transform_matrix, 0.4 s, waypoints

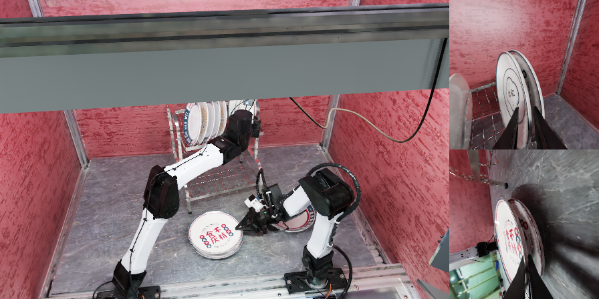R 226 -82 42, 13 83 -55, 5 -56 -83, 6. L 453 -143 387, 94 -32 -6, -33 -94 -5, 22. Camera -629 64 1076, 79 -8 -61, -11 -99 0
right matrix: 0.989 0.053 0.135 0.226 -0.083 -0.555 0.827 -0.082 0.119 -0.830 -0.545 0.042; gripper: 0.006
left matrix: 0.042 -0.325 0.945 0.453 -0.063 -0.944 -0.323 -0.143 0.997 -0.046 -0.060 0.387; gripper: 0.022

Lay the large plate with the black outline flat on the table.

right matrix: 0.988 0.047 0.144 0.225 -0.092 -0.576 0.813 -0.084 0.121 -0.816 -0.565 0.038; gripper: 0.000
left matrix: 0.041 -0.326 0.944 0.453 -0.066 -0.944 -0.323 -0.143 0.997 -0.049 -0.061 0.387; gripper: 0.023
